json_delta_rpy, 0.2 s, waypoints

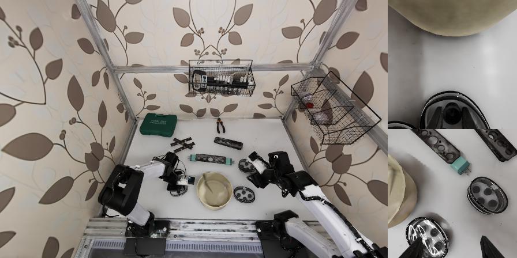R 211 -205 149, 48 36 -80, 60 -80 -1, 61. L 197 149 21, -8 -43 -90, -99 17 1, 20. Camera -145 48 887, 66 4 -75, 1 -100 -4

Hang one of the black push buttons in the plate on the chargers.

{"right": {"rotation": {"roll": 0.0, "pitch": 0.1, "yaw": 0.0}, "grip": 0.64}, "left": {"position": {"x": -0.7, "y": 0.2, "z": 12.1}, "rotation": {"roll": -0.5, "pitch": -1.4, "yaw": 0.1}, "grip": 0.18}}
